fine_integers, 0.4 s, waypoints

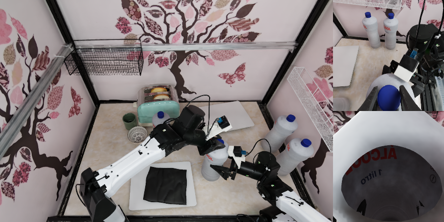R 216 -105 217, 43 89 -12, 90 -44 -3, 77. L 221 -99 338, 13 -85 -51, -99 -16 1, 31. Camera -128 87 918, 66 1 -75, -1 -100 -2
21565,-10538,21733,-16465,-10019,-14383,7715,22091,-9905,33798,17361,-14744,9825,3066

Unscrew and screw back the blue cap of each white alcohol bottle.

22003,-10789,21707,-18306,-8001,-16280,3715,22467,-10098,33905,20760,-11474,11855,0
